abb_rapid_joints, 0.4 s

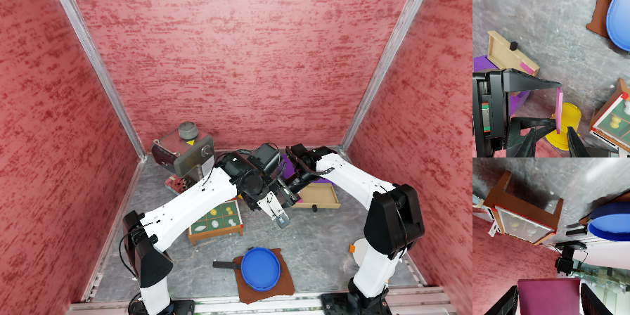R joints 20 104 88 -70 -49 72, 284 -64 186, -22 71 -66, -80 -52 -29, 55. L joints -52 104 109 -68 3 99, 253 -42 248, 23 -39 -89, -40 80 -45, 27. Camera -99 62 803, 70 -1 -71, -4 -100 -2
T_ROB_R: MoveAbsJ [20.2,104.2,87.7,-69.9,-49.3,71.6], vmax, fine, tool0;
T_ROB_R: g_MoveTo 54.8;
T_ROB_L: MoveAbsJ [-52.1,103.6,108.8,-68.4,3.2,99.4], vmax, fine, tool0;
T_ROB_L: g_MoveTo 26.6;

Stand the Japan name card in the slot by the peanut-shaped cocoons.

T_ROB_R: MoveAbsJ [20.4,102.3,88.1,-71.5,-49.6,73.1], vmax, fine, tool0;
T_ROB_R: g_MoveTo 47.7;
T_ROB_L: MoveAbsJ [-52.1,103.2,108.5,-69.7,1.9,101.9], vmax, fine, tool0;
T_ROB_L: g_MoveTo 26.9;
